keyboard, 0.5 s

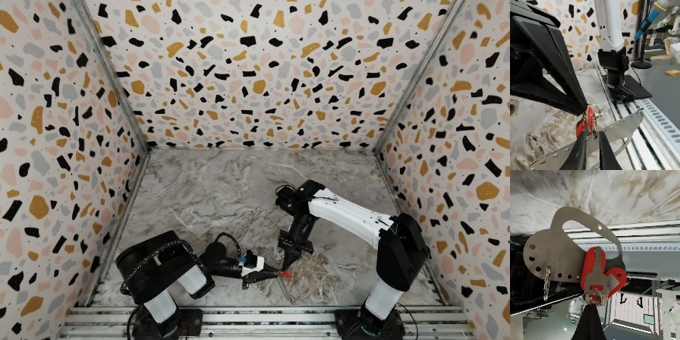R 99 721 243, -34 72 -61, 93 16 -32, 1. L 67 746 230, 99 4 -12, -12 7 -99, 13. Camera 875, 1 76 64, 100 -2 0

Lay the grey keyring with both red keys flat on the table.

R> x1 L> a18 r1 w5 k2 q3 j5 z7
